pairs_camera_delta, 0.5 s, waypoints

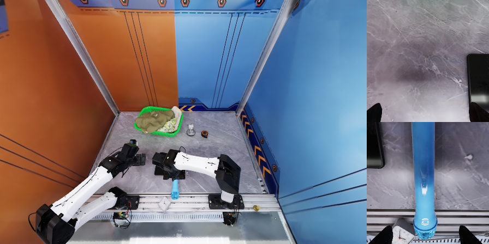R -49 324 755, 2 66 75, 100 -3 0, 73. L -293 226 812, 1 11 99, 100 0 -1, 93. Camera 892, -1 -65 -76

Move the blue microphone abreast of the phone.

R: position x=-5 y=+60 z=+68 rotation rx=+0.0 ry=-0.4 rz=-0.1 grip=-1 | L: position x=+0 y=+0 z=+0 rotation rx=+0.1 ry=-0.1 rz=+0.0 grip=+1
